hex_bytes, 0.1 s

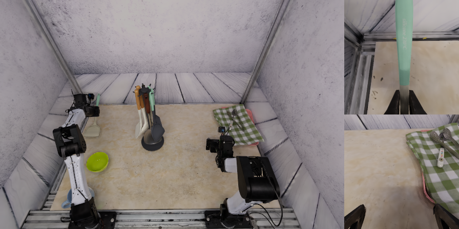R 258 824 538, 4 50 87, 100 -1 -5, 89. L -520 836 777, -2 73 68, 100 1 2, 11. Camera 891, 0 74 67, 100 0 0

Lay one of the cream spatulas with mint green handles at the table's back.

8008008008008008000007E57FF829800800800EED
